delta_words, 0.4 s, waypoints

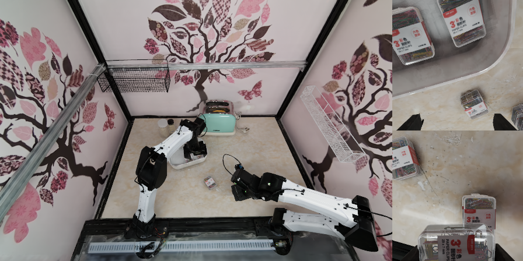R 201 765 268, -13 94 32, 96 4 27, 68. L -5 763 453, 16 99 -5, 98 -16 10, 70. Camera 886, -1 76 65, 100 1 0

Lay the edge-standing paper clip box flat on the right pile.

R right 12 down 7 near 7 tipnear 2 tipright 4 close 10 L left 54 down 12 away 40 tipaway 11 ccw 17 tipleft 10 open 1
